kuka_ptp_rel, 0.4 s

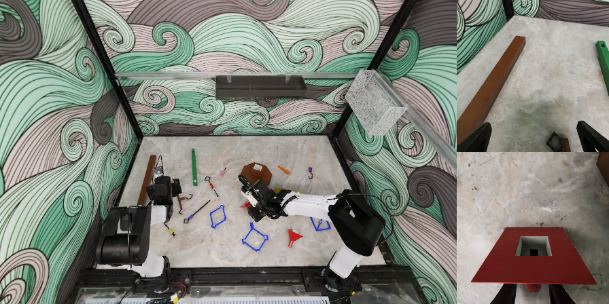R joints 45 100 52 -19 0 7, 265 -42 15, 30 27 -91, 63 -78 -3, 34. L joints 1 88 25 30 -17 -8, 374 359 67, 81 30 -51, 33 -94 -4, 93. Camera -135 75 876, 65 -1 -76, -1 -100 1

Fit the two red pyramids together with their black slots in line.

R: PTP_REL {A1 0.80, A2 -6.07, A3 0.20, A4 -6.77, A5 0.80, A6 2.14}
R: GRIP(33.9)
